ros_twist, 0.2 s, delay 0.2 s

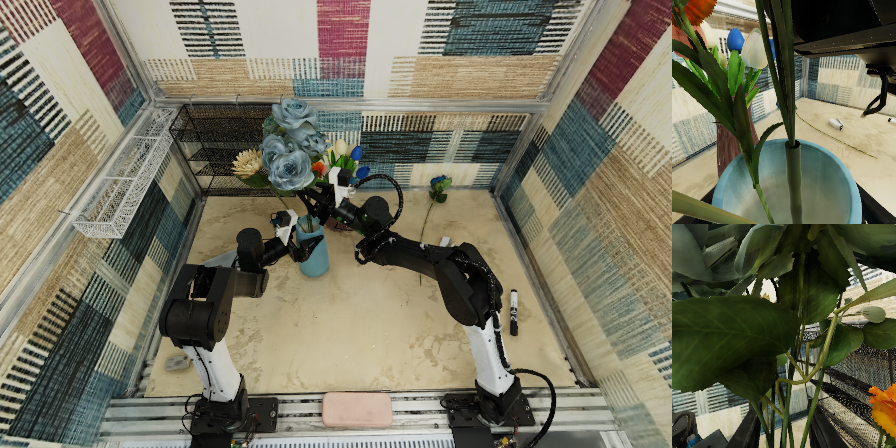R 437 135 334, 37 86 36, 93 -35 -11, 33. L 422 126 189, 57 -82 0, -82 -57 2, 77. Camera -115 65 884, 62 -1 -78, -2 -100 0

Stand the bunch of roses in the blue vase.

right_twist: {linear: {x: -0.007, y: -0.004, z: -0.076}, angular: {x: -0.03, y: 0.06, z: 0.01}}
right_gripper: {position: 0.000}
left_twist: {linear: {x: 0.000, y: 0.000, z: 0.000}, angular: {x: 0.00, y: 0.00, z: 0.00}}
left_gripper: {position: 0.035}
